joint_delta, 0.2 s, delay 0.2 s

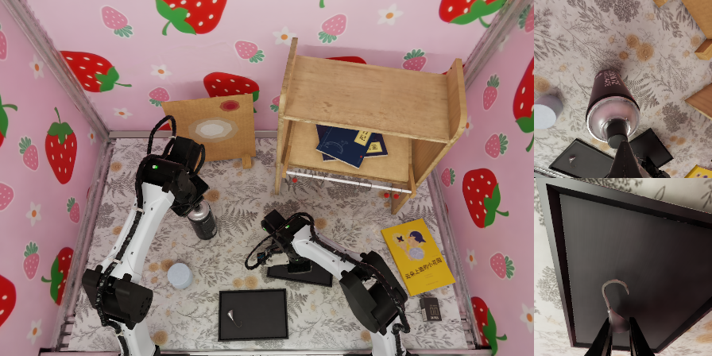R joints 40 117 81 -60 8 -52, 280 -101 30, 0 -18 -98, 100 5 0, 18. L joints -17 113 117 -82 0 -63, 395 190 218, 19 -6 -98, 70 -69 18, 0. Camera 0 0 1085, 47 0 -88, -1 -100 0

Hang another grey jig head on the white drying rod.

R502500485513502501482
